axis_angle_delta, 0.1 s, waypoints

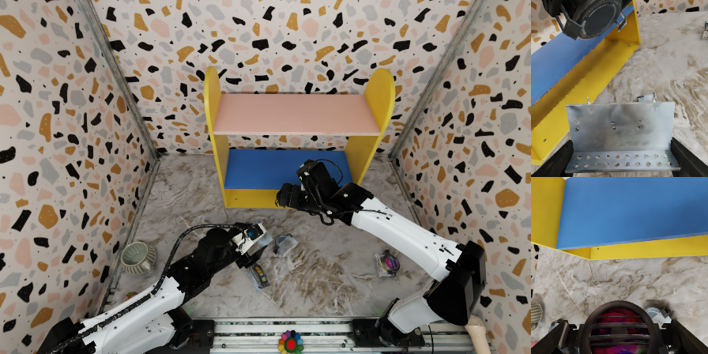R 329 -26 241, 56 38 -74, 4 -90 -44, 86. L 231 81 179, 62 -67 -40, -78 -56 -27, 75. Camera -116 65 880, 64 -1 -77, -1 -100 1

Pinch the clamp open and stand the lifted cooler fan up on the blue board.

right position: 4.0 -1.0 1.0; rotation: -0.35 -0.91 -0.23 22.5; gripper: 7.9
left position: 0.1 0.0 0.0; rotation: 0.24 0.38 0.89 0.6; gripper: 6.5
